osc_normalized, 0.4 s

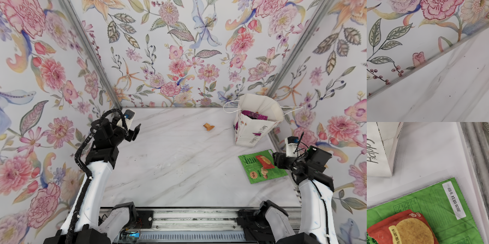R 244 -425 164, 71 -16 -69, -16 -99 7, 58. L 369 309 284, 92 -21 -32, -33 -86 -39, 76. Camera -61 59 799, 64 0 -77, 0 -100 0

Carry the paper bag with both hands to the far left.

[0.029, -0.011, 0.132, 0.029, -0.264, -0.133, -0.10, 0.205, -0.273, 0.040, 0.221, -0.106, -0.192, -0.59]
